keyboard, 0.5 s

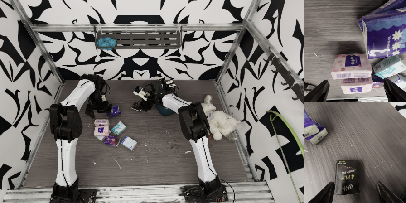R -52 825 624, -65 69 33, 41 -5 91, 62. L -271 798 501, 5 98 -21, 100 -4 3, 85. Camera 879, 2 79 61, 100 -2 0

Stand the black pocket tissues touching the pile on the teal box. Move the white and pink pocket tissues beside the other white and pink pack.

L> f1
